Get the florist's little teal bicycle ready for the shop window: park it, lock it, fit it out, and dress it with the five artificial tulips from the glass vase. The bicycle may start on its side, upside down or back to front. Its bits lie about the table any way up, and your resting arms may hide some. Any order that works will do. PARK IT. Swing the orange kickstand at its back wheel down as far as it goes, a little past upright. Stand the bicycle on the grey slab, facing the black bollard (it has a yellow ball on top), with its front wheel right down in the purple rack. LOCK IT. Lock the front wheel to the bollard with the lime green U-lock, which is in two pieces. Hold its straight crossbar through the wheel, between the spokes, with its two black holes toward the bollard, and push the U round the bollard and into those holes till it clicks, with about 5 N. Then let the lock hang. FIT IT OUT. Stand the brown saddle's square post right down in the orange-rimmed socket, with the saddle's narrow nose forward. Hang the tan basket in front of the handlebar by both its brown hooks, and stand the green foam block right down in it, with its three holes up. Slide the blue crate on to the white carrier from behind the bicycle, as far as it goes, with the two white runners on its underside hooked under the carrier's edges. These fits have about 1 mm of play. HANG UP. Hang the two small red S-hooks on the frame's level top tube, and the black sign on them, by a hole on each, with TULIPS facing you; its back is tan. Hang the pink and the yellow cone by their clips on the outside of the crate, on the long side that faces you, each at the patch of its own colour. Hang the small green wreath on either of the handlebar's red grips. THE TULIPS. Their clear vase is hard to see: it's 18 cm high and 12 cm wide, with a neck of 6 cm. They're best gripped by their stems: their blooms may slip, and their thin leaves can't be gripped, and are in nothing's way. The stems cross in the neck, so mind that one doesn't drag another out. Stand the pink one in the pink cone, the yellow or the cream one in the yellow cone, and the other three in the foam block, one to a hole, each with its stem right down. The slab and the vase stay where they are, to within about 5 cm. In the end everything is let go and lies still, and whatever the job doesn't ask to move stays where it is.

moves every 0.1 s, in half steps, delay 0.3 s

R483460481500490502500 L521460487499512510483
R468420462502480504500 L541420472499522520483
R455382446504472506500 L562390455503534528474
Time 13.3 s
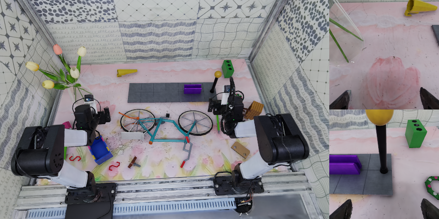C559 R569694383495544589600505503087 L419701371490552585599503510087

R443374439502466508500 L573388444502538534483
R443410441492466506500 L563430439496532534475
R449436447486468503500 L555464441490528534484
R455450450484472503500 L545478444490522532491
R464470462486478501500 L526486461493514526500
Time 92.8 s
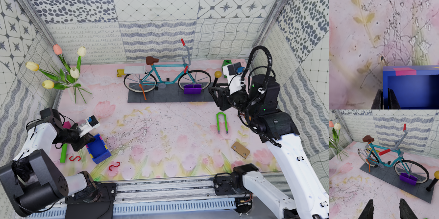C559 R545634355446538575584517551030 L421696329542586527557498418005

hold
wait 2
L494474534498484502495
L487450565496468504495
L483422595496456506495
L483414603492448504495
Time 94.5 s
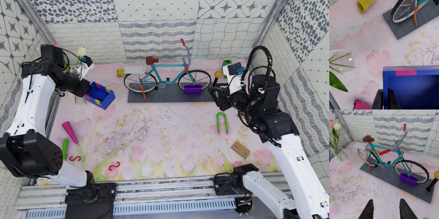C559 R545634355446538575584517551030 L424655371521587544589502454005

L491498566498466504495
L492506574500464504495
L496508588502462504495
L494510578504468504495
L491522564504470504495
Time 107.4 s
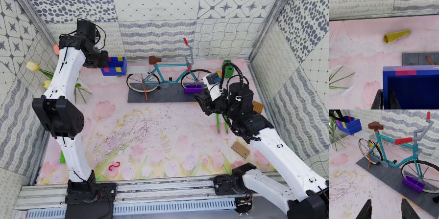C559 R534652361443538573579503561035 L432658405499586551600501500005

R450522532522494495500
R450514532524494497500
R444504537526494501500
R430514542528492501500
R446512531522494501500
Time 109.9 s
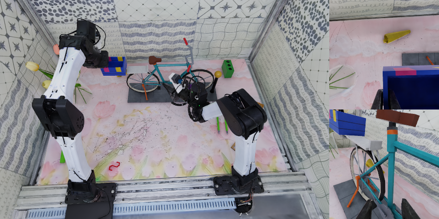C559 R503675396428504569567480571035 L432658405499586551600501500005

R498500506
R498500506
R498504506
R498504506
R498506504
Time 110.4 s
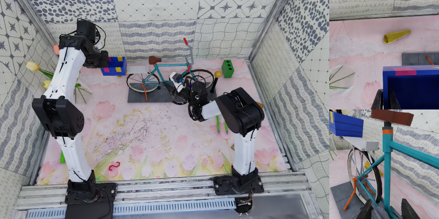C559 R503675398427502569567480571035 L432658405499586551600501500005

hold
hold
hold
hold
hold
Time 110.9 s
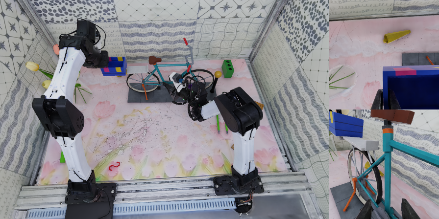C559 R503675398427501568567481572035 L432658405499586551600501500005

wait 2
R489498511
R477496523
R479498521
R479508517
R481516513494500498500
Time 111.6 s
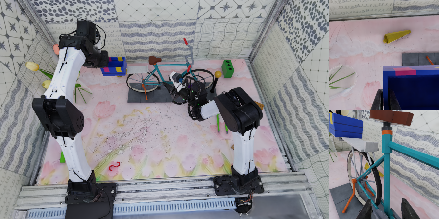C559 R502674399427500568567481572035 L432658405499586551600501500005

R475518515492500498500
R473516513492500498500
R476516507492500496500
R478516505494500496500
R480516507494500496500
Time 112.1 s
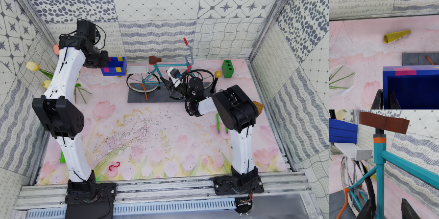C559 R500673404427497568567480571035 L432658405499586551600501500005

R480518509494502496500
R482516505494502496500
R482516503494502496500
R484514501494500496500
R486514501494500496500
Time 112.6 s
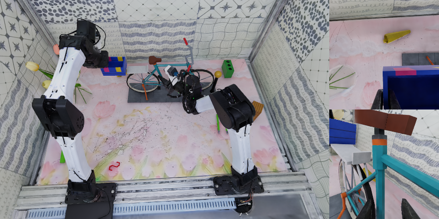C559 R497673407427497568567480571035 L432658405499586551600501500005

R488516499494500496500
R490516497494500496500
R490516495494500496500
R490516495494500498500
R490514495
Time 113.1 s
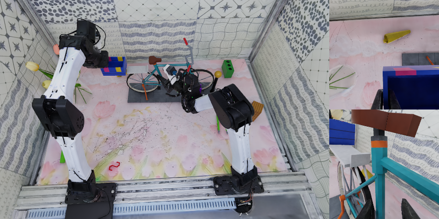C559 R496673408427498568567481572035 L432658405499586551600501500005

R492512496
R496508498
R500504500
hold
hold
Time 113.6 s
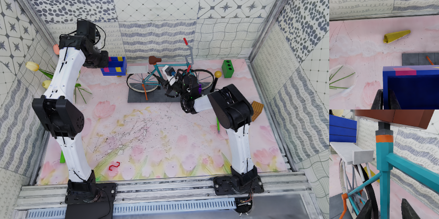C559 R495674407427500568567481572035 L432658405499586551600501500005

hold
R500500500500500500466
R500500500500500500466
R500500500500500500486
R502500500500502500490
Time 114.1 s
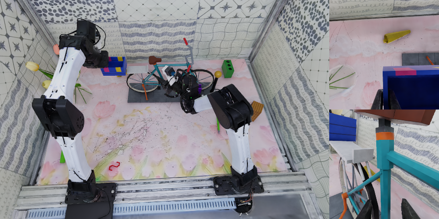C559 R495675407427501568567482572025 L432658405499586551600501500005

R500500500500500500490
R500500500500500500490
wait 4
L496498502
L490498503
R498500502 L486500503
R496500502 L482504503
R494500502 L482508503
R490500503500502500490 L484508505
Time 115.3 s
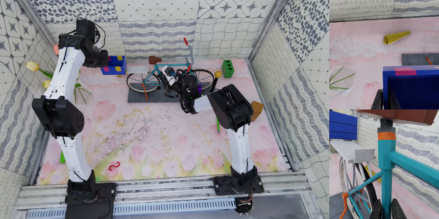C559 R494675407427501568567481572011 L431656405499585552600501500005

R490500503 L486506503
R490500505 L488506503
R490500505 L492506500
R490500505500502500490 L496508500
R490500505 L500508498
